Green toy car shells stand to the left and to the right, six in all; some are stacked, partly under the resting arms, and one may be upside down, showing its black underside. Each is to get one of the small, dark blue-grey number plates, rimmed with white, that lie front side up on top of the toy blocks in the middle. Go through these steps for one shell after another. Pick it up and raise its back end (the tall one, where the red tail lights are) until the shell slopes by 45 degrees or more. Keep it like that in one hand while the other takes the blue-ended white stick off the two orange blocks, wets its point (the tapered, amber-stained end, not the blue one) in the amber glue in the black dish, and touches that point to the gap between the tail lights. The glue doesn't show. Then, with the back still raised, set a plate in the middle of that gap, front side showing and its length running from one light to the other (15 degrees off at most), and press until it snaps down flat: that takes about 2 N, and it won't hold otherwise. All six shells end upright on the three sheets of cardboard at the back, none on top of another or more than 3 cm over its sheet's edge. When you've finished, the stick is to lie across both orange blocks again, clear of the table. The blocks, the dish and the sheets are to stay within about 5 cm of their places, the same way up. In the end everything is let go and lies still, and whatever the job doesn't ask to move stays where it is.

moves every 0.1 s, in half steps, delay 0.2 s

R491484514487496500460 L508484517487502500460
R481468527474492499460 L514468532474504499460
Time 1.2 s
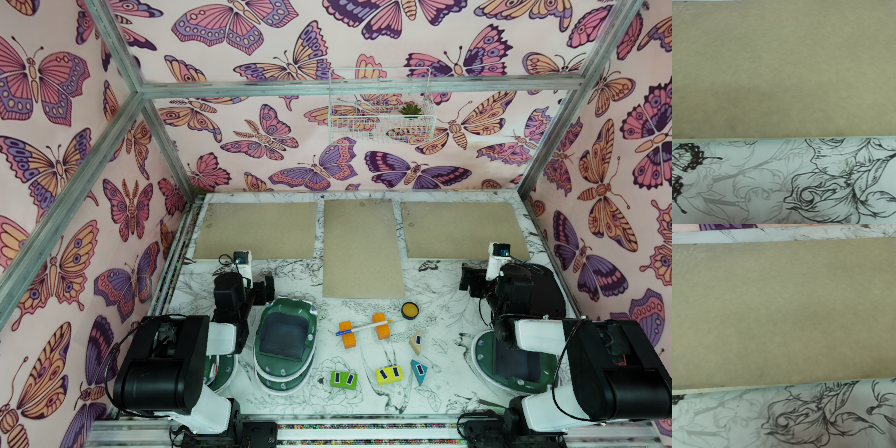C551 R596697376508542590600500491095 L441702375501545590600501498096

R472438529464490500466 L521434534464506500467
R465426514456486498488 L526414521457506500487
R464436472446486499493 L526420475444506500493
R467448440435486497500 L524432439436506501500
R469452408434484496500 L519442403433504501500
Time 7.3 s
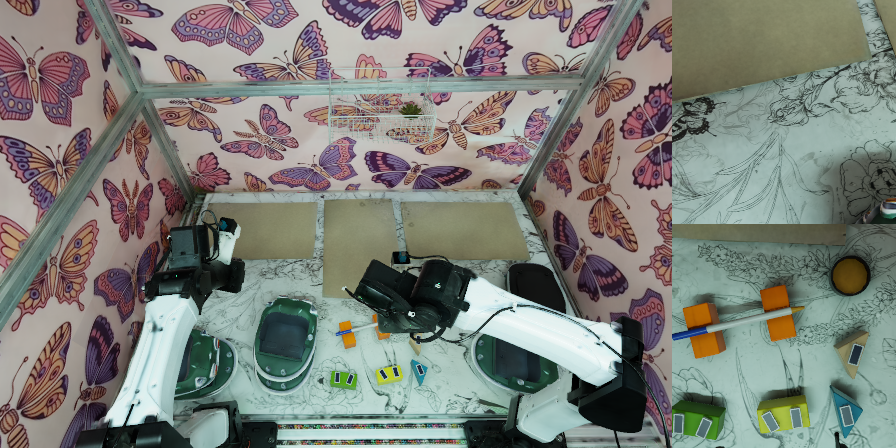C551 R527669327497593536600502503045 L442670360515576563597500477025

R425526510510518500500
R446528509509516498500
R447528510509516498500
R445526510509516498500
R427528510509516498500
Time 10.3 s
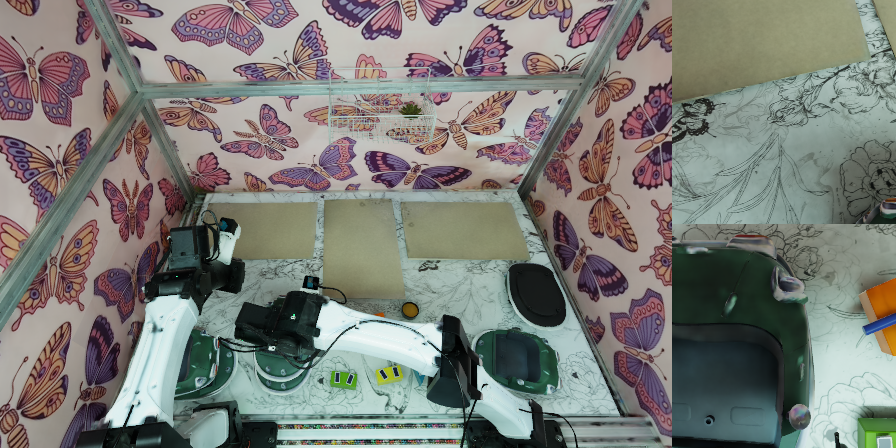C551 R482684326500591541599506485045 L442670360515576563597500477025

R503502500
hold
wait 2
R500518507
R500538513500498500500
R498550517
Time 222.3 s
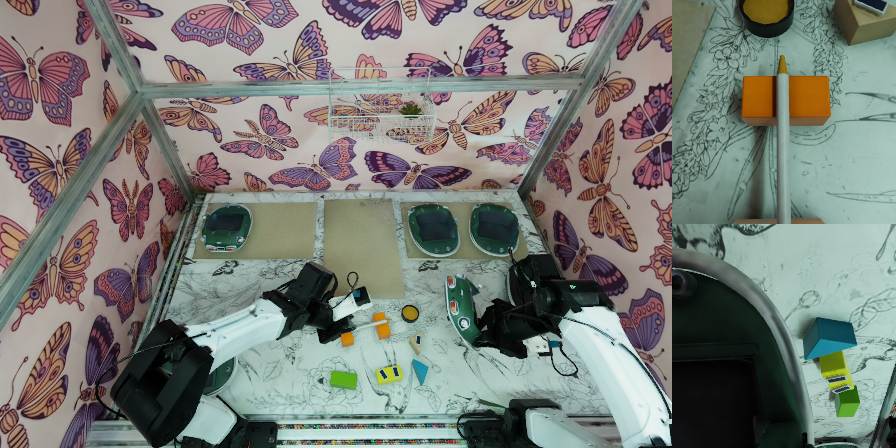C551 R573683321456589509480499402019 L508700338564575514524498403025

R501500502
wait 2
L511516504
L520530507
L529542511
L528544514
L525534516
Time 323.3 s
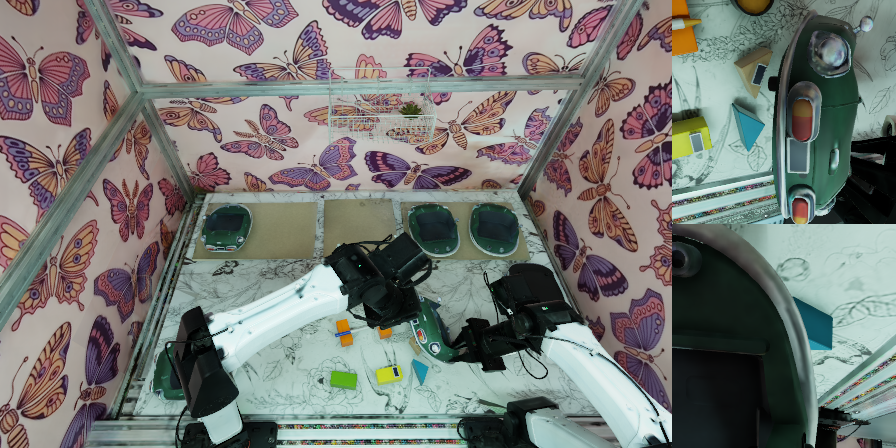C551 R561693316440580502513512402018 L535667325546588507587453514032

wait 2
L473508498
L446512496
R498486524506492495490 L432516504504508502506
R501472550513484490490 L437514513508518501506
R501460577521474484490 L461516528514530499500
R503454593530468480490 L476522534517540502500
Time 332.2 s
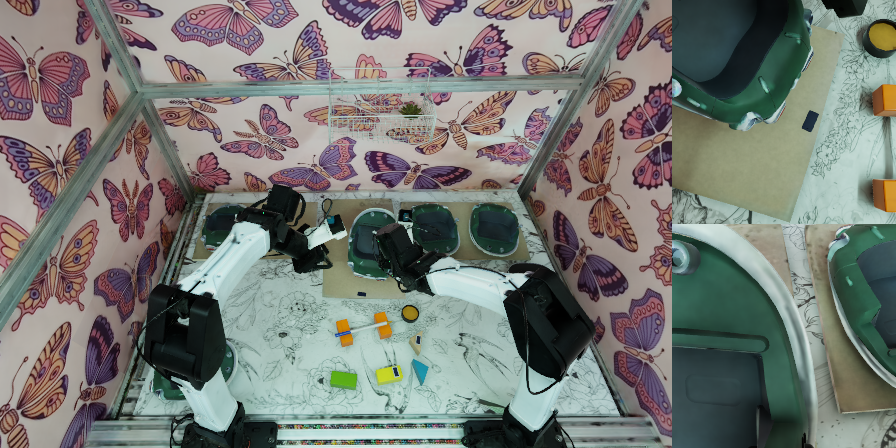C551 R541687389507561579599503488018 L494679369560579513530493405037

R584504478475504497490 L519510508476474511500
R583518467470502498490 L516508508477472513500
R580528456469500499490 L516510508477472513500
R581530451466500498490 L516512505477472513500
R554526461473498498490 L510506503484480509500
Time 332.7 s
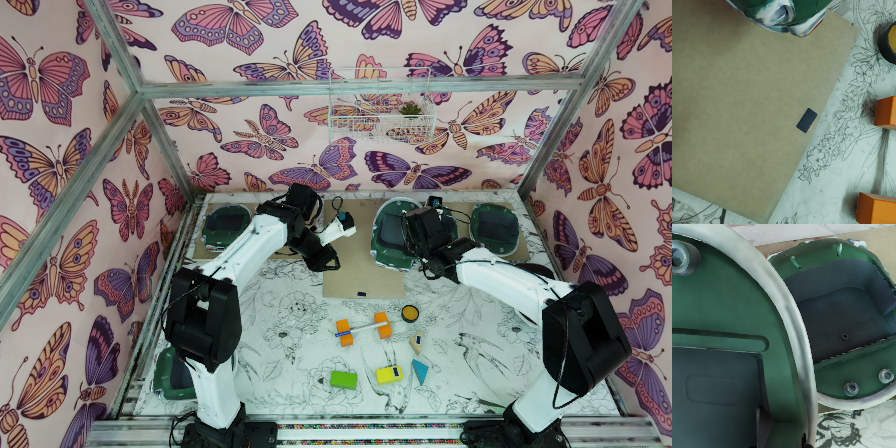C551 R557681388513565575598503481018 L499684371553585508543482412037

R551526458474498502490 L510508503486480511500
R553528451472500503490 L510508503484478512500
R567530439471500505490 L516512505483476513500
R552522453475500504490 L512508503487480510500
R547524446474500505490 L510510500486480511500
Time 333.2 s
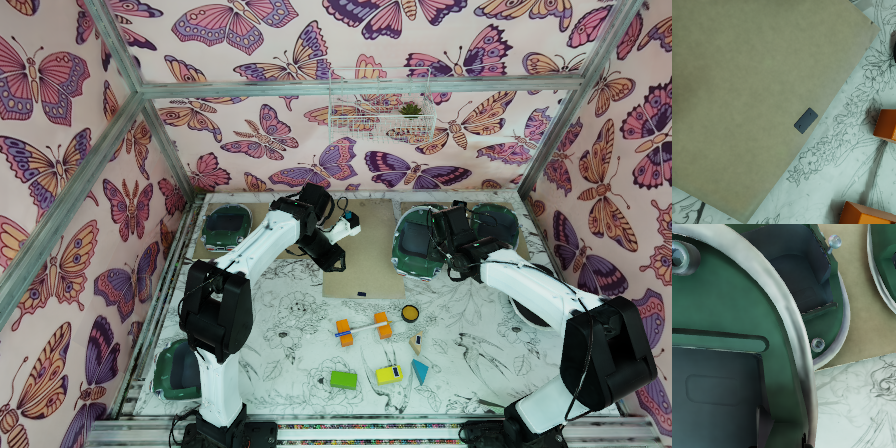C551 R571682382515573566597501476018 L501687371545589504556475421037

R543530442472500506490 L511510501485478514500
R554536429469502509490 L518514504485474517500
R542530440472502506490 L513510500489480511500
R536532435472502509490 L509512496488478514500
R530538427471502512490 L509512498488476514500
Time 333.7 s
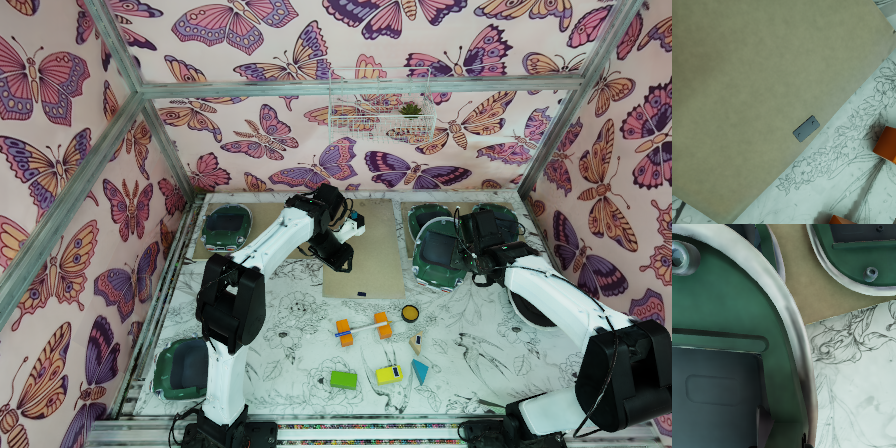C551 R584683374517580558595501470018 L505691372538592501567473431037

R536546412467504516490 L514516502488474517500
R528538428471502512490 L512512499490480513500
R520538427471502515490 L509514496489480516500
R514542419469502516490 L508512497491476517500
R519548403467506520490 L512516499490474520500
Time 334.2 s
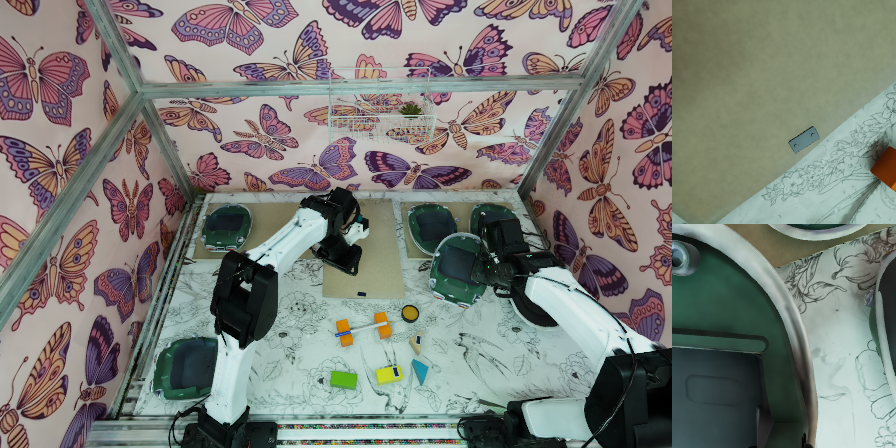C551 R593686363517586548593502463018 L507696371530595498578474443037

R515540421469504516490 L509512496492480516500
R508540418469504519490 L507516492491478517500
R501542413469506522490 L505516494492474519500
R505548395467508526490 L509518496491472522500
R501556396468508524490 L513528490492466526500
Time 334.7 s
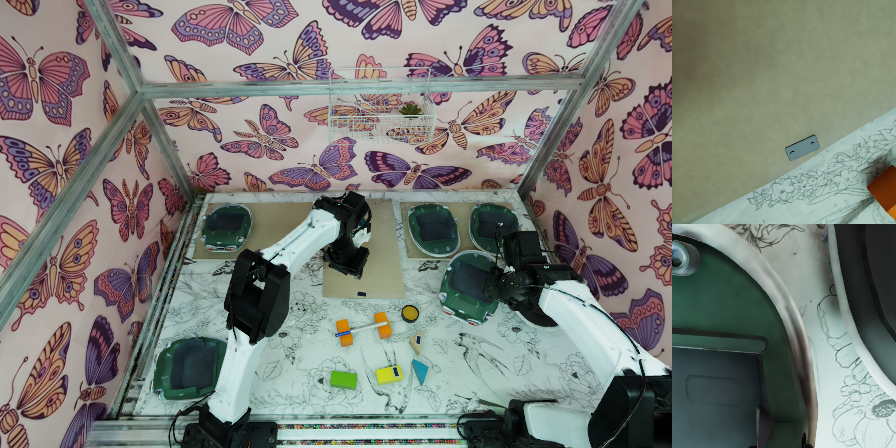C551 R598691351513591538590505457018 L510700371522598496587479455037

R493560409470506523490 L513532487492464529500
R484552434475502519490 L506524488494470525500
R483552455478498517490 L503522488495468526500
R482548471484496515490 L500520487496466528500
R483546478487496513490 L500518490497468525500
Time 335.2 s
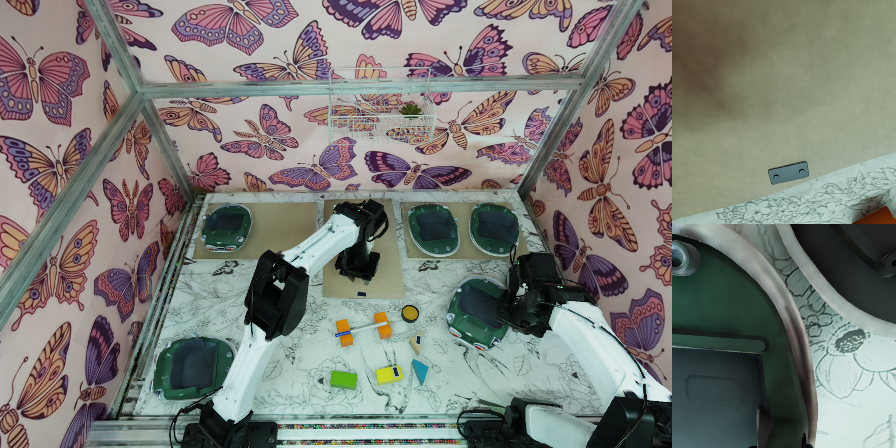C551 R601698339510595529586506449018 L515706369511599494595487471037

R484544482489496511490 L497512490497478520500
R485540487489496511490 L490504490498486514500
R485538487489496511490 L486496495500492510500
R485532487489496511490 L489492499500496507500
R485530484489496511490 L489492499500498507500
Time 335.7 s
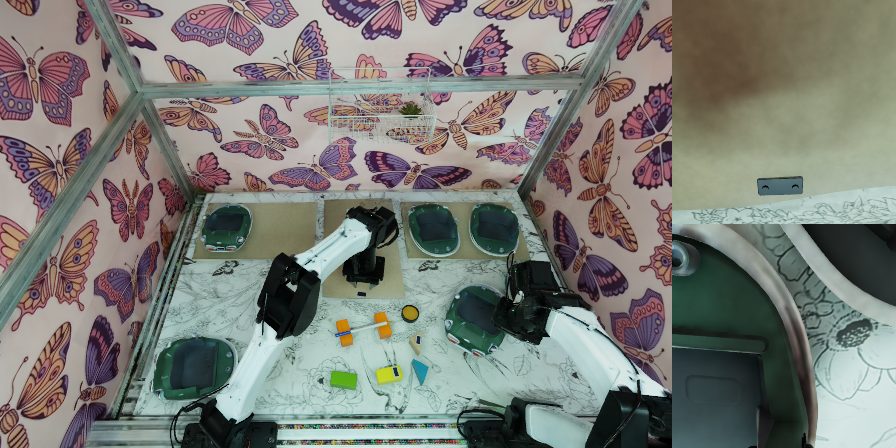C551 R601704337509596528586507449018 L516709367503600493599496484037

R485532484489496511490 L489492499500500507500
R485536481487496510490 L492494499
R485536481486496511490 L494498499
R485528481487496510490
R485522484487496510490
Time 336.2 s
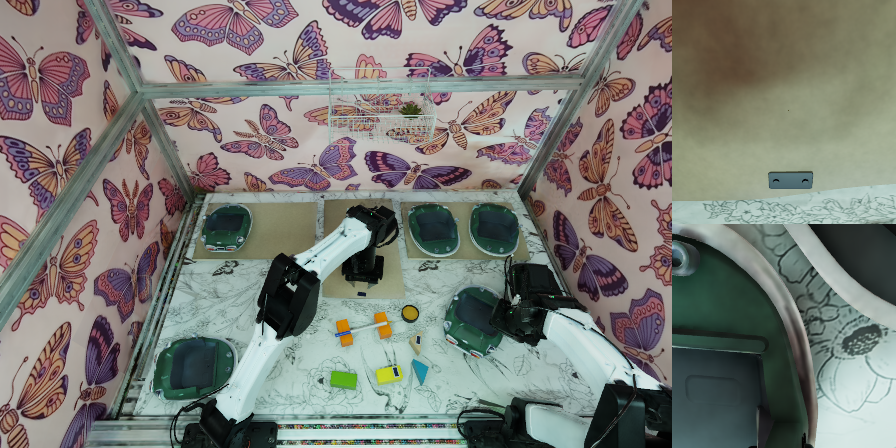C551 R601707338508596528586507449018 L515708367500600494599499486037

R485518481487496510490
R485518481487496510490
R484518479486496511490
R486518478486496511490
R487516480486496508490
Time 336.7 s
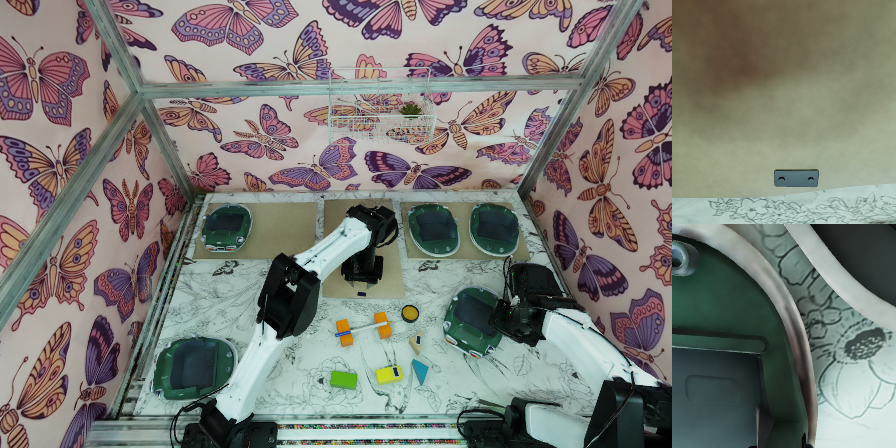C551 R601708338508596528586508449018 L515708367499600494599500486037

R491512482489496506490
R493506488494498505490
R496504491
R498502494
hold
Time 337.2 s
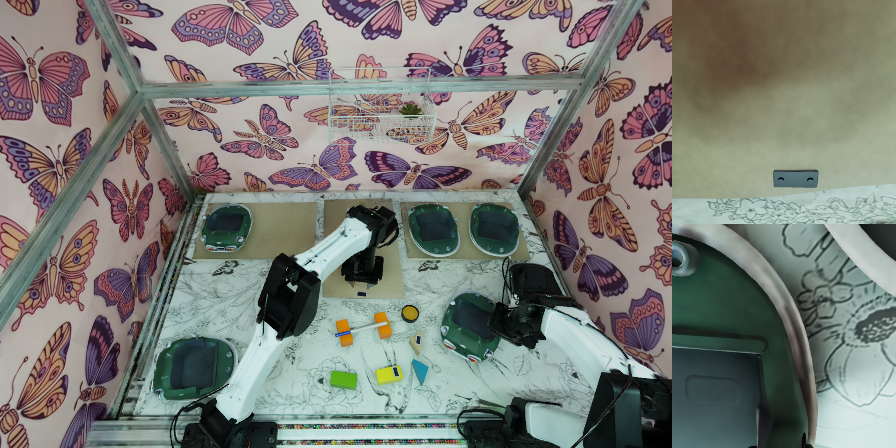C551 R599710336504597524586509451018 L515708367499600493599500485037

hold
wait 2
R502500499499500498527
R502500499499500498527
R502500499499500498522
hold
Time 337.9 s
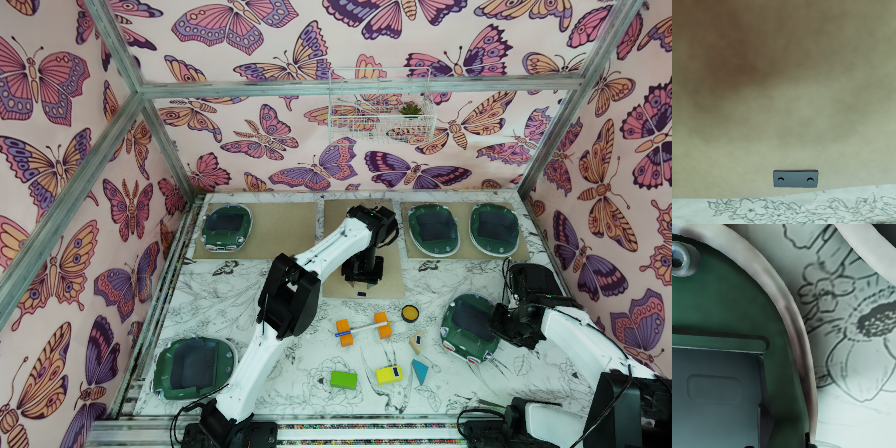C551 R599710336503597523586509451033 L515708367499600493599500485037

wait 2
R500476500
R500454500
R498436501505502496500 L502514499493500500500
R498430501510504493500 L503526498486500501500
R498452494507504492500 L501528494484500502500
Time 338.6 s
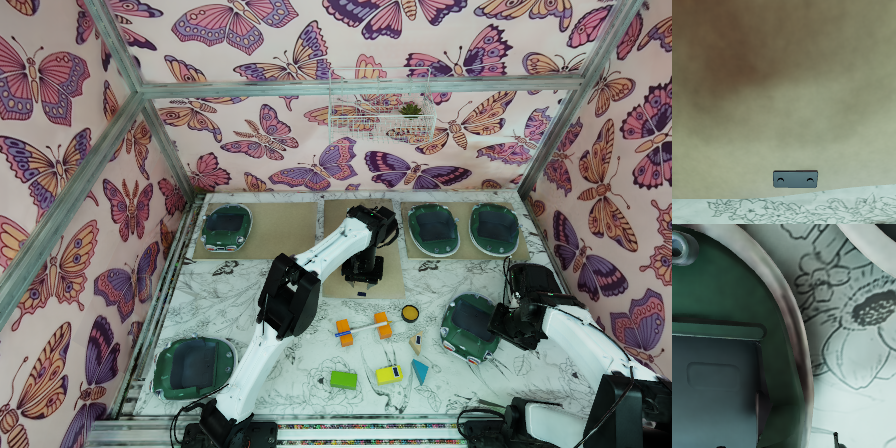C551 R599707335503598522586509450044 L515708367499600494599500485037

R493468485509510486500 L492530486481500505500
R494476482514514482500 L488524481481500505500
R496480485515516481500 L490514487485500504500
R505486484517520482500 L489512489487500503500
R507492487518522484500 L486510488490500503500
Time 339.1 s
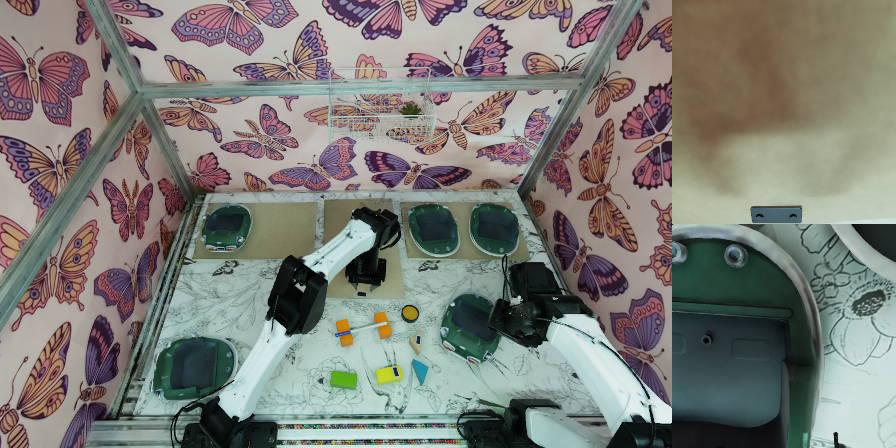C551 R596698334509594532587508452044 L518714368499599487599499485037

R507492487521520484500 L484512489490500503500
R508490491517518487500 L486510491490500503500
R512492499513516490500 L484516492488500504500
R512496503507514492500 L485520494488500504500
R511500501504510495500 L485514494490500503500
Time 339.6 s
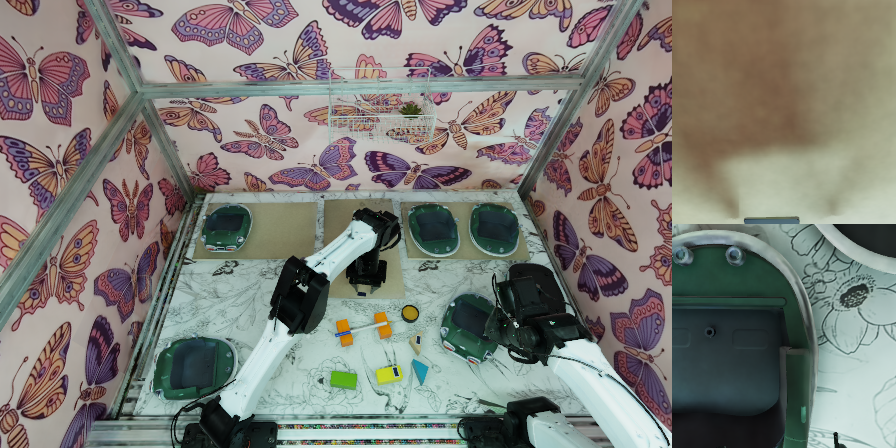C551 R595696331517590540585507448044 L518715367499599485599499485037

R510500503504508495500 L482508493490500503500
R508500501502506496500 L482506493491500502500
R507500502502506496500 L482506493492498503500
R505500504 L482506493492498503500
R504500502 L482506493492498503500
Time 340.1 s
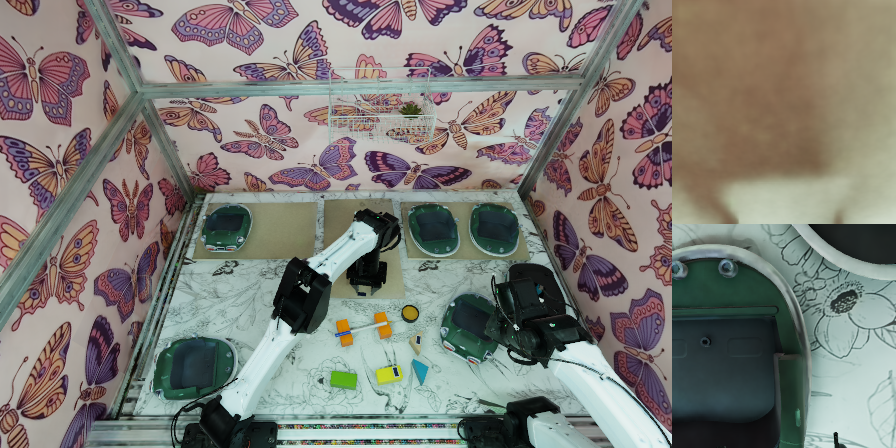C551 R596696331521589541583506444044 L518717367498599483599499484037

L482506493492498503500
L485506494495500504500
L491506494
L498504494
L501502494
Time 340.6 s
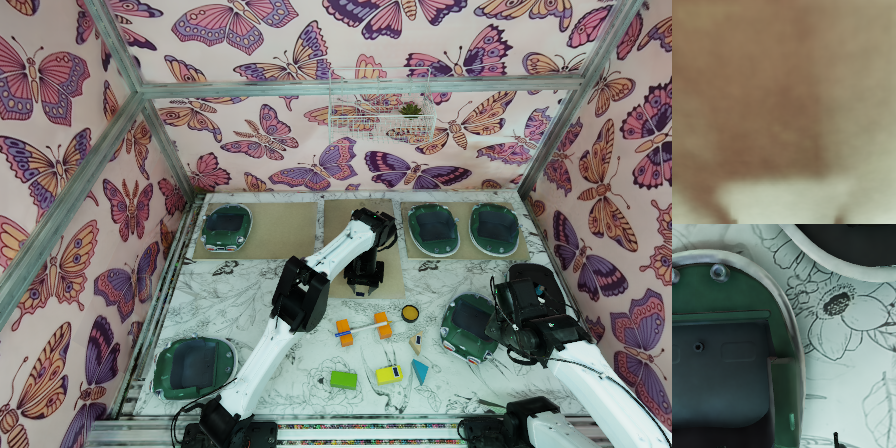C551 R597696331522589541582505443044 L516717367498598481599499486037

L501502494
L501502494
L499502496
L499500496
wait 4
L498504494
L498506494
L498506494
L500506500
L500506500
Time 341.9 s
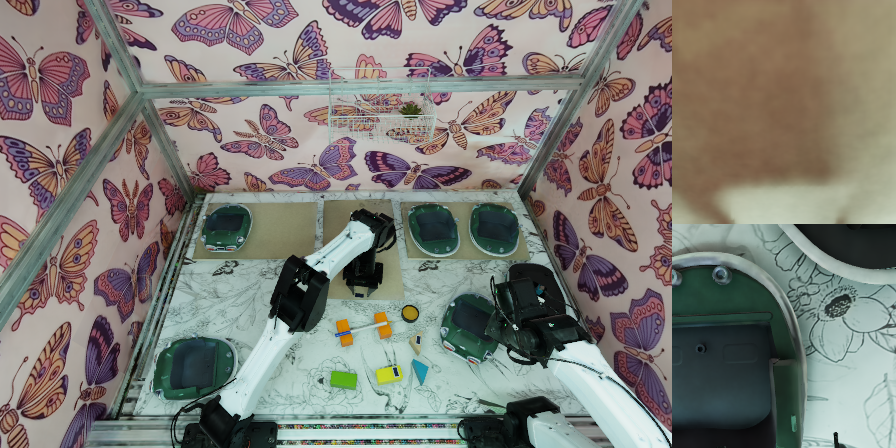C551 R597696331522588541582506443044 L515718366498598480599499485037

L500506500
L500506500
L500506500
L500506500
L500506500
L500506500
L500506500
L500506500
L500506500
L500506500
L500504500
L500502500
L500502500498500501463
L500502500498500501463
L501504504500500500479
